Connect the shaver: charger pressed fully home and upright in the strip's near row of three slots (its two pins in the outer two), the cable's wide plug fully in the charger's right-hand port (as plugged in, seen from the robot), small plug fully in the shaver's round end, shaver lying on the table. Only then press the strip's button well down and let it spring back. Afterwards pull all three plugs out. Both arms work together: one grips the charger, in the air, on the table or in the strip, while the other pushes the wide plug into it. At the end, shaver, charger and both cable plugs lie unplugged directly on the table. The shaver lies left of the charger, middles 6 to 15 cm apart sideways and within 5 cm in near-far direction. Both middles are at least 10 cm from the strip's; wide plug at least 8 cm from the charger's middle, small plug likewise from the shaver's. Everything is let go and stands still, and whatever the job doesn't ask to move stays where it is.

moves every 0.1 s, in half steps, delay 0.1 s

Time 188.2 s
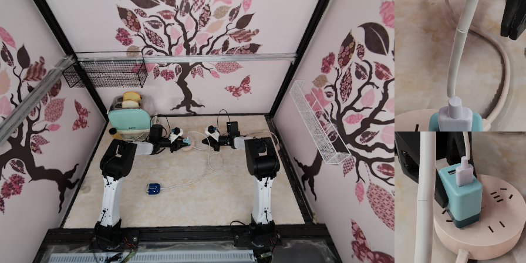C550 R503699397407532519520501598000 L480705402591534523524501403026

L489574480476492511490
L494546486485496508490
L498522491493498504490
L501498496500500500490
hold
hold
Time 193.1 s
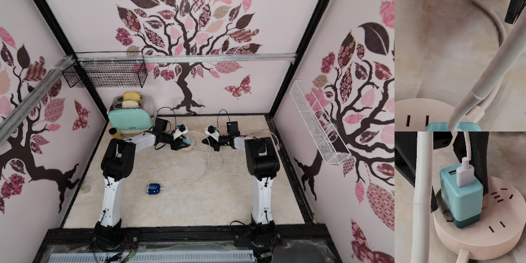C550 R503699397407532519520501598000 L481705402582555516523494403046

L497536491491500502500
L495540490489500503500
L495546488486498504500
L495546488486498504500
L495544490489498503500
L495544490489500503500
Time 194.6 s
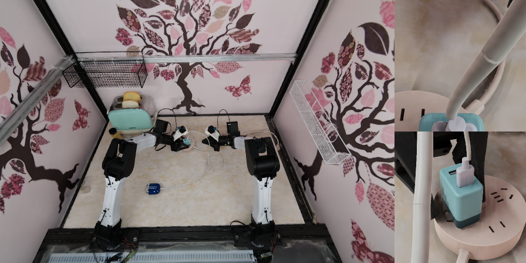C550 R503699397407532519520501598000 L480708402582555514522492403046

L496518493493498502500
L496518493493498504500
L496518493493498504500
L495518494493498504500
L495516496495498503500
L495516494495498503500
L495516494495498503500
L497516495495498503500
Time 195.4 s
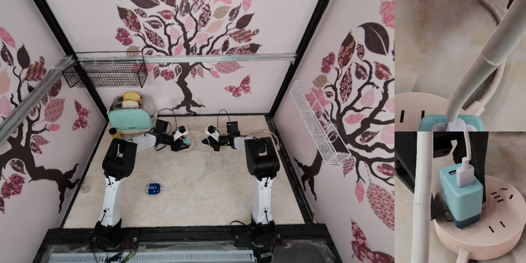C550 R503699397407532519520501598000 L481708402583555514522492403046

L495516494495498503500
L495516494495498503500
L495516496494498505500
L495516494494498505500
L495516494494498505500
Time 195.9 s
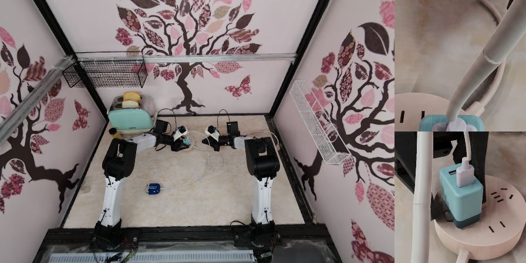C550 R503699397407532519520501598000 L481708402583554514522492403046

L495514494494498505500
L499494498499500502500
L500474500502500501500
L499474502512500489500
L498472506519500479500
R488504507492500498500 L496474507526498468500
R477506514486500498500 L498472508530498463500
R455514530472500496500 L500472508521498473500
R439532536456500493500 L500470508513500483500
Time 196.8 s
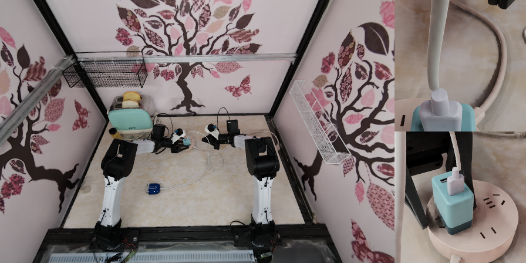C550 R502696401407532520521501598000 L480708401589540521522501403046

R427550528447500490500 L502470509507500490500
R433558515445500490500 L500472508508500494500
R446556505447502490500 L500474508508500494500
R470548497459502492500 L500474508507502496500
R475544492467502492500 L500474506507502496500
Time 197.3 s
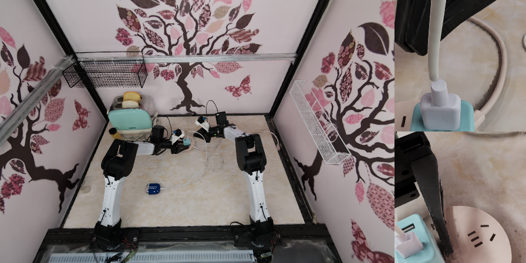C550 R491699409408538512520518596000 L481708401590538521523499403046

R474542490475502494500 L500474506507502496500
R469538493480500496500 L500476506507502496500
R469538493484500497500 L500476506507502496500
R471536493486500498500 L500478506507500498500
R474534496486500498500 L500480506507500498500
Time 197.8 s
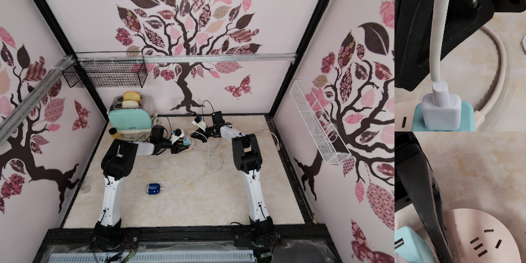C550 R487702409409541509521527594000 L480708401591537521523499403046

R475530501489500497500 L500480506507502498500
R475530501490500497500 L503480505507502498500
R478530496490500497500 L503480505507502498500
R484530491490500497500 L505480504507502498500
R488528492490500497500 L505480504507502498500
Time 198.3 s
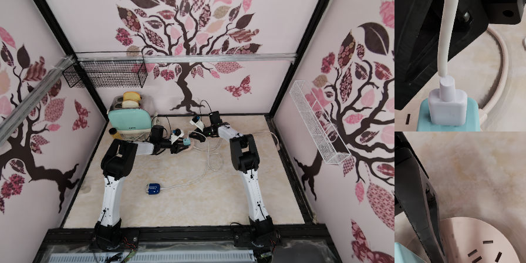C550 R484703410409541509522529593000 L480708402590537521523499403046

R490526493492498498500 L505482504507502498500
R490526493492498500500 L505482504507502498500
R490526493492498500500 L503482503507502498500
R490524491492498498500 L503484503
R494514492 L502488501
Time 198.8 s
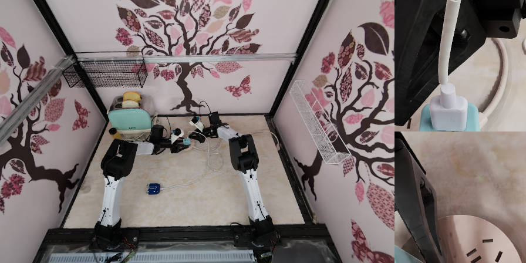C550 R484705410410542508522530593000 L480707402591536521523500403046

R497502497 L501490502
R500496500 L502492501
R501494502 L502492501
L500494500
hold
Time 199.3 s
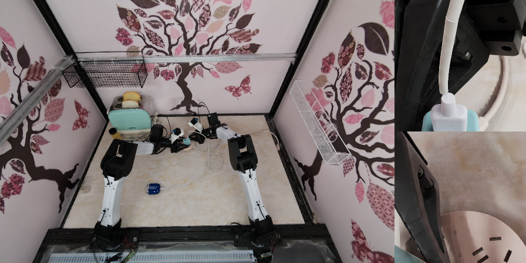C550 R483707409410543506521532592000 L480705402591535521522502403046

hold
hold
L500504500
L501504498
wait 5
R500508500 L500504500498500501460
R499520502501500502500 L500504500498500501460
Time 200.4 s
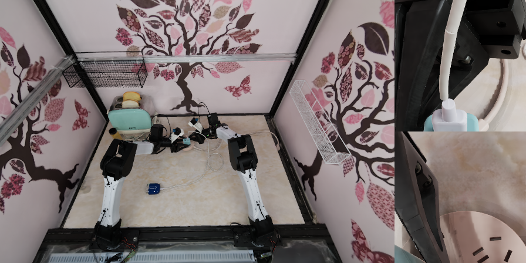C550 R483706409410543506521532592000 L480705402591535522522502403036

R502532499498502499500 L500504500498498501475
R503544497495504496500 L500504500498498501475
R507562490488504492500 L500504500498500499475
R510574486484506491500
R513576485483506488500 L503476503507502496490
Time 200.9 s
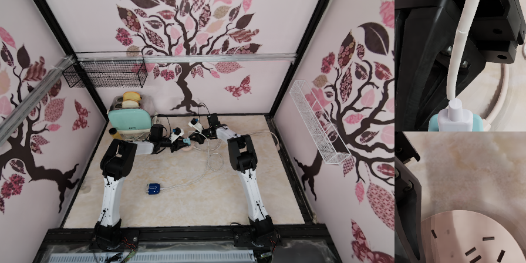C550 R483708410410543507523531592000 L480705402591535521522502402026

R512572483483506488500 L506450508517504493490
R513572483483506488500 L507426511524506489490
R513572483483506488500 L511408514532508485490
R513572483483506488500 L511400514534508483490
R513572483483506488500 L512394514536510484490
R513572483483506488500 L512388516539510482490
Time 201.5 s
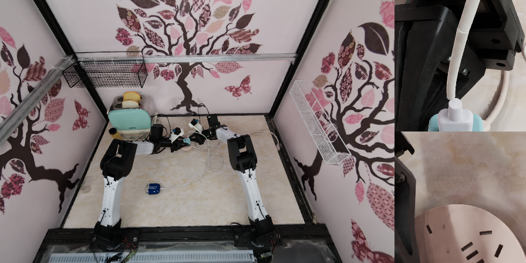C550 R483709410410543507523532592000 L480705402591535522522502403026

R512568483483504488500 L512390516539510482490
R512566483483504488500 L512390516539510482490
R511558485485504489500 L512390516539510482490
R510552486486504492500 L512390516539510482490
R508544488488502492500 L512392514539510482490
R508538488490502493500 L512396514536510484490
R505534489491502495500 L512404514536510486490
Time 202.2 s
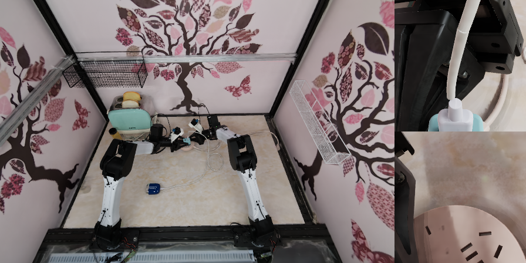C550 R483709410410542508522531592000 L481702402592533521521503402026

R505528489491500495500 L508436515528504492490
R503522490493500496500 L497524503
R502516492494500498500 L492598500478492510490
R502516492 L489620501471488514490
R502516492 L489620503471488514490
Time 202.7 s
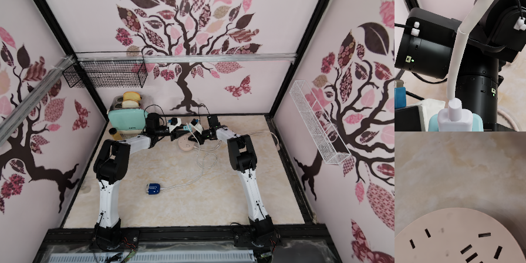C550 R483709410410542508522531592000 L483677404597516520515527405026

R502516492495500496500 L489620503471488514490
R503518490495500496500 L489620503469488514490
R502518492495500496500 L489622503469488514490
R504516493495500496500 L491616503471488512490
R502516492494500498500 L492598506476490511490
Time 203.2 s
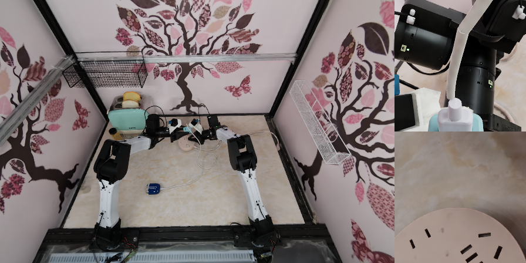C550 R483709410410542508522531592000 L483681404596519521516524404026

R502516492 L494566505483492507490
R502516492 L497526503493496502490
R502516492
R502516492 L501490502
R502514492 L502490501
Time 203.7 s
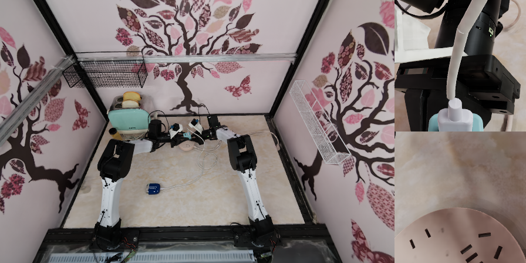C550 R483709410410542508522531592000 L482693404594526523519514403026

R502514492 L502490501
R502514492495500496500 L502492501
R502512492 L502494501
R502514492495500496500 L501496498
R502514492 L501496498
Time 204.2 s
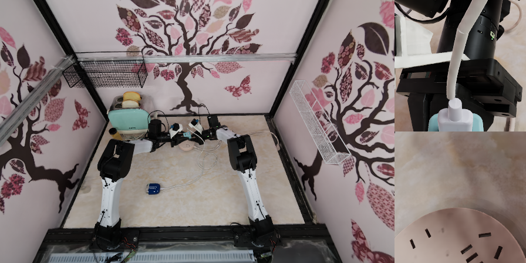C550 R483709410409542508522531592000 L482692404594525523520516403026

R502512492
R502512492
R502512492
R499494496499498502500 L494502492500502508490
R496476501505496506500 L488504486497502516490
R491452503510494509500 L475510474495502530490
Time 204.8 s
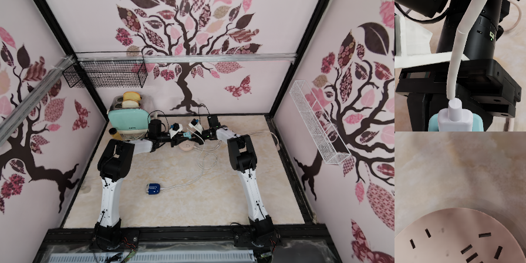C550 R483709410409542508522531592000 L482694404594527522519514403026

R487432509517492513500 L462502466496500543490
R482410511521490519500 L453492463498500549490
R478388516528488523500 L446488463500500554490
R502388509522492517500 L445496462498500556490
R525386501515496511500 L442508457495500559490
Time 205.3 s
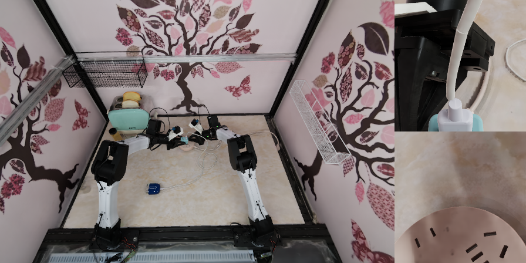C550 R483709409409541506521533592000 L476696397584551519514513402026

R543386494509498505500 L439514452492500560490
R558382488506500500500 L440510449492502560490
R546384501514500502500 L443504447492504560490
R524384511523498507500 L443500447493504558490
R501382519530496511500 L445498446493506558490
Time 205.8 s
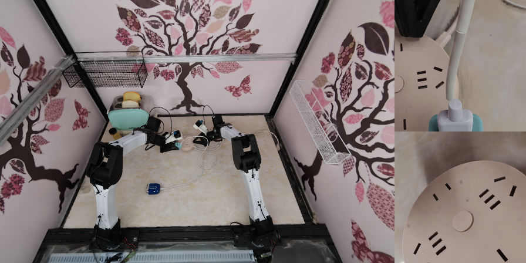C550 R491709404412547502525543587000 L466701391565575516512511401026

R491380524533496514500 L446498442493506558490
R487378528535496515500 L445496441492506560490
R487376529537496515500 L442494443492506560490
R487380529537496515500 L442492445492506560490
R488396526533496514500 L439490446492504560490
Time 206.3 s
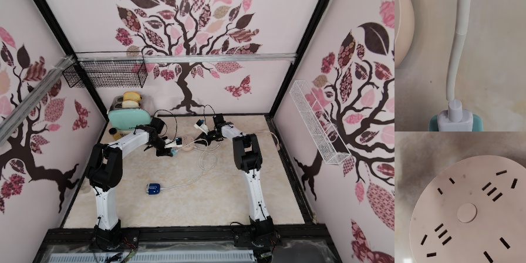C550 R492706404412548502525542587000 L459705383537592510507508401026

R490422520524496511500 L437490445492504560490
R493456510512496508500 L436488443492504560490
R497488503 L435486445492504560490
R501508498 L433486446490504560490
R503512497 L435492451490502560490
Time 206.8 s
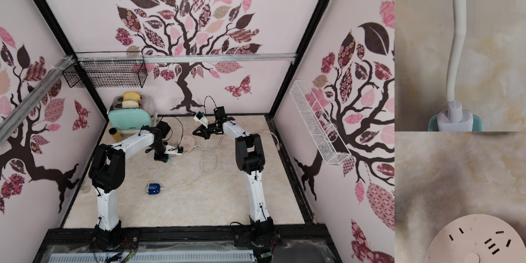C550 R490693407409541506521531593000 L450708375503600504502504400026

R502512499 L438496456491502558490
R502512499 L450498464490500547490
R501512498 L457506470489500543490
R502512499 L460514473488500540490
R502512499 L464516474488500538490
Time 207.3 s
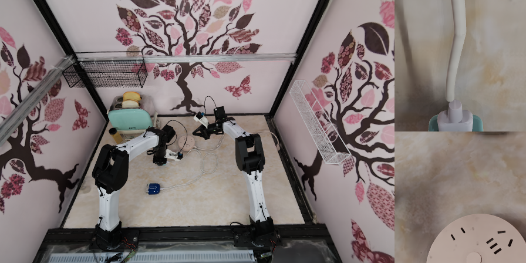C550 R490693407409541506521531593000 L445709371482598503501503400026

R502510501 L466512475488500534490
R502510501 L470506476489502530490
R502510501 L473504479491502524490
R502510501 L477506480492502520490
R502508501 L479508479490502518490
